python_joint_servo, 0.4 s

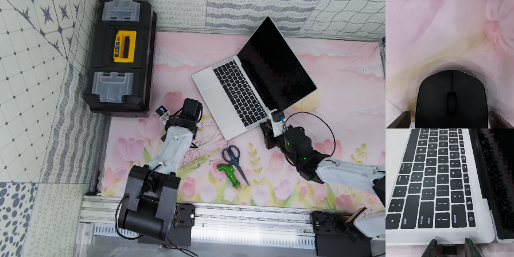R joints 40 107 35 36 11 7, 343 -48 18, 72 38 -58, 47 -88 1, 30. L joints -13 94 48 -37 -15 -57, 285 286 16, 16 21 -96, 72 -69 -4, 79. Camera 113 217 836, 24 2 -97, 6 -100 0
right.servo_j([0.697, 1.873, 0.618, 0.633, 0.194, 0.116])
right.gripper.move(0.030)
left.servo_j([-0.229, 1.635, 0.840, -0.644, -0.265, -0.992])
left.gripper.move(0.079)

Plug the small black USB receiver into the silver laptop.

right.servo_j([0.714, 1.674, 0.526, 0.521, 0.210, 0.126])
left.servo_j([-0.271, 1.545, 0.932, -0.840, -0.272, -1.035])
left.gripper.move(0.080)
